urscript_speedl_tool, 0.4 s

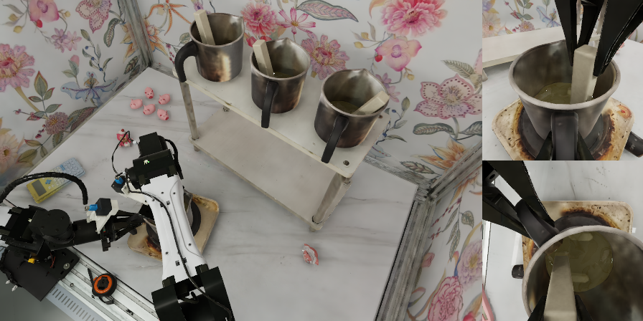R -197 710 312, -25 97 6, 32 2 95, 23. L -268 753 309, 89 29 35, 36 0 -93, 18. Camera 880, 0 84 55, 100 0 0

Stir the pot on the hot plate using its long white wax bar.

speedl(in_tool([0.060, 0.090, 0.015, -0.11, -0.02, 0.45]), a=5) # right
rq_move(255) # right
speedl(in_tool([0.000, 0.000, 0.000, 0.00, 0.00, 0.00]), a=5) # left
rq_move(255) # left
